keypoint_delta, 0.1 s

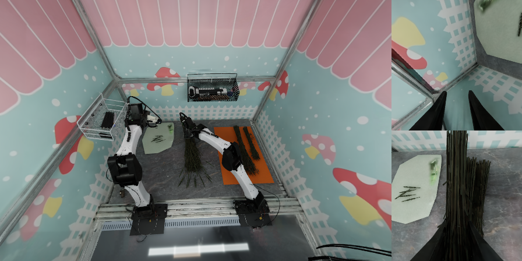R -54 765 605, -28 80 53, 96 19 22, 37. L -341 602 645, -19 52 84, -28 79 -55, 39. Camera 884, 1 76 65, 100 -2 0

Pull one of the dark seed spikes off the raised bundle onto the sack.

R507488493539501519468489498 L500500500500500500500500500
